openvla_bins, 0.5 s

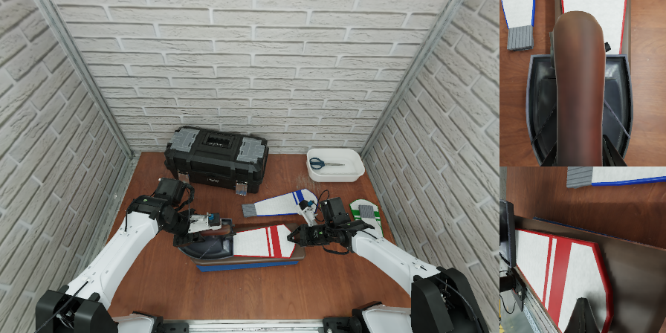R 142 246 793, -72 31 62, 69 24 69, 0. L -154 216 733, 44 49 76, 9 81 -57, 27. Camera 864, 2 -63 -78

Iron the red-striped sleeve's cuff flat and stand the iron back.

128 128 128 128 128 128 0 128 126 129 130 127 126 0
